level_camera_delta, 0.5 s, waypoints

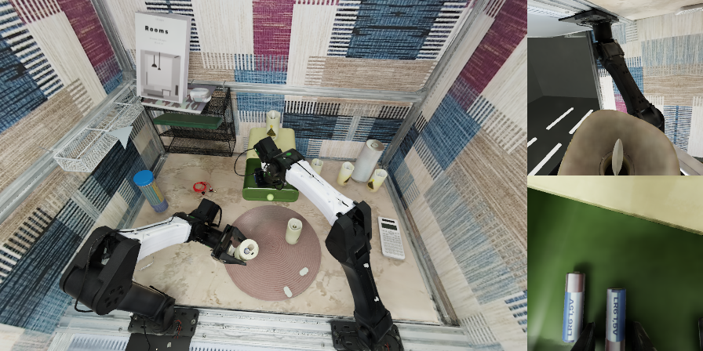R 16 643 546, -19 86 48, 97 7 25, 30. L -42 653 266, 92 7 -38, 39 -13 91, 52. Camera 817, 1 75 66, 100 -1 0

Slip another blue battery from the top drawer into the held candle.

R500500501500500500496 L500500500500500500459
